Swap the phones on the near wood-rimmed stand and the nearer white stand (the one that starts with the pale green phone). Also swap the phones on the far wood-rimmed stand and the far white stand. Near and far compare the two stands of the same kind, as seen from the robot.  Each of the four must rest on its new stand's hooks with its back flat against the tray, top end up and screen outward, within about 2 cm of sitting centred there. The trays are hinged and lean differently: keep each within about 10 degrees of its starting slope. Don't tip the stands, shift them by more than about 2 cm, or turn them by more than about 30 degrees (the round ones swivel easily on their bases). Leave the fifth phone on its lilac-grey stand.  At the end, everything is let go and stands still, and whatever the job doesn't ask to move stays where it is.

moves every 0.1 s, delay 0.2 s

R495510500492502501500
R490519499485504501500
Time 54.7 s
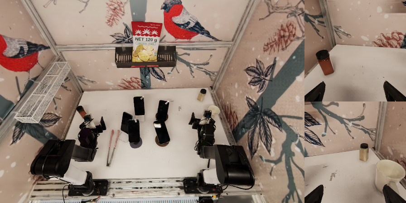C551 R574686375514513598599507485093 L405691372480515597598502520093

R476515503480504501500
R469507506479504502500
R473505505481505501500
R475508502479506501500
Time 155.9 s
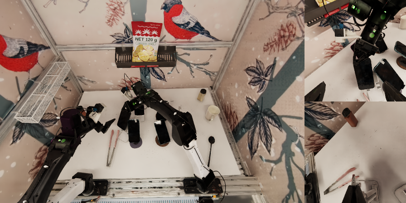C551 R451679379422563504545551573008 L441653355553536577574526438092

R497498497
R499499498
hold
hold
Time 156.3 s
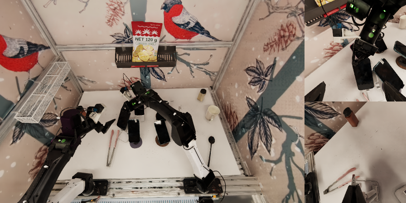C551 R450678378423563504544549575008 L441653355553536577574525437092

hold
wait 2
R502502500499499498493
R505505498498498496493
R506508497498498494493
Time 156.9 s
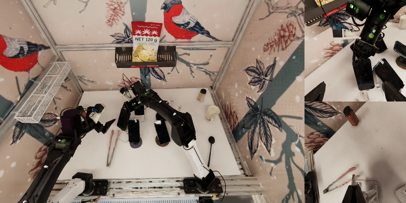C551 R450678378423564504544549575008 L441653355553536577574525437092

R508511496497497493493
R508511497498497493493
R508511497498497493493
R507511497498498494493
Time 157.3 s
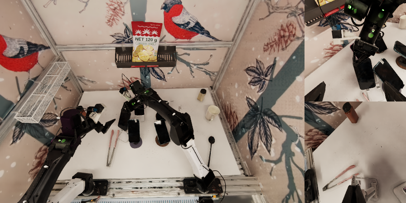C551 R451679377426568501544547576008 L441653355553536577574525437092

R505510498499499496493
R504511497498499497493
R503512496
R503511496
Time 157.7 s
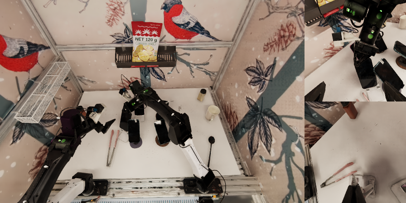C551 R452681377428570500544546577008 L441653355553536577574525437092

R503513494497500498493
R502511494
R502509494
R502501496
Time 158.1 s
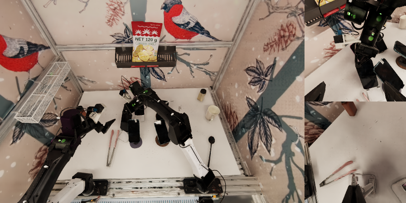C551 R452685376430571498545547576008 L441653355553536577574525437092

R502502496
R502501496
R502502496
R502502497
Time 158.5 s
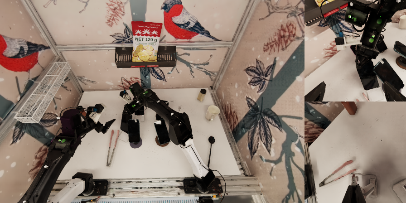C551 R452685376429570498544547576008 L441653355553536577574525437092

R502502497
R502502497
R502502497
R501502497
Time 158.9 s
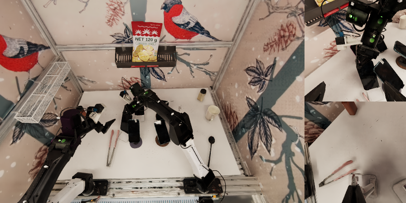C551 R452685376429570499544547577008 L441653355553536577574525437092

R501502497
R501502497
R501502497
R501502498
R501502498
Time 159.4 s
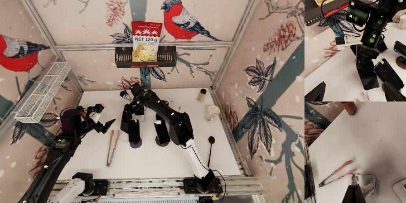C551 R452685376429570499545546576008 L441653355553536577574525437092

R501503497
R501503497
R501503498499500499528
R501503498499500499528
R500502499499500500521
R499497505
R499495508502501503500
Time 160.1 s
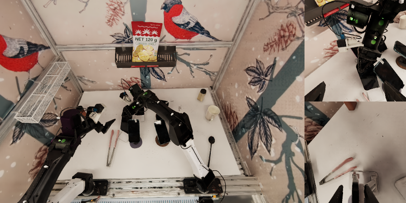C551 R453687373431573496546547575034 L441653355553536577574525437092

R499495508502501503500
R503487510504502505500
R506479511505502507500
R513465511507504511500
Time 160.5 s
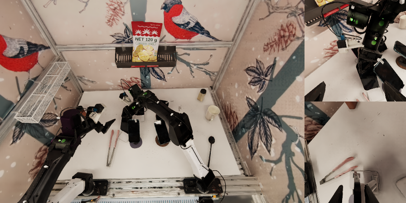C551 R452687373431572497546547576034 L441653355553536577574525437092

R518448512509506515500
R522439508510506516540
R521437505511506516540
R516450502509504514539
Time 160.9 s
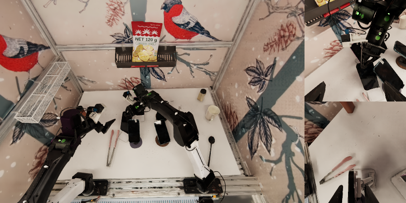C551 R459680375427568503547547574053 L441653355553536577574525437092

R512464500506503510519
R505479502504502507510
R501488503502501505500
R500491502502500504500
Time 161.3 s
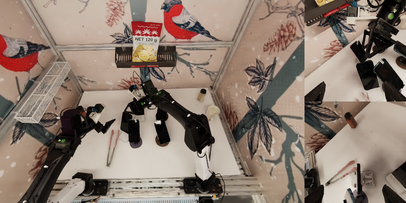C551 R464668374421560511546546576091 L441653355553536577574525437092

R500490502502500504500
R500490502502500503500
R500488502502500503500
R500488502502500503500
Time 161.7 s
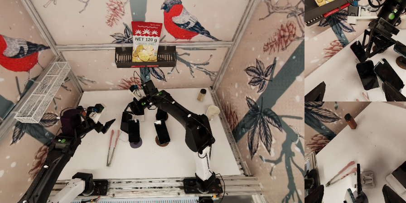C551 R464669374420559511546547575091 L441653355553536577574525437092

R500490502502500502500
R500493501
R499496501
R499498501
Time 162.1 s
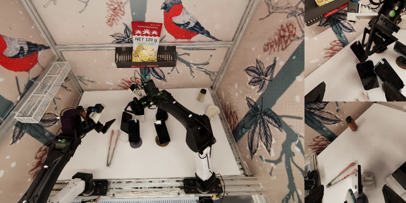C551 R464667375419558512545547576091 L441653355553536577574525437092

R499498501
hold
hold
hold
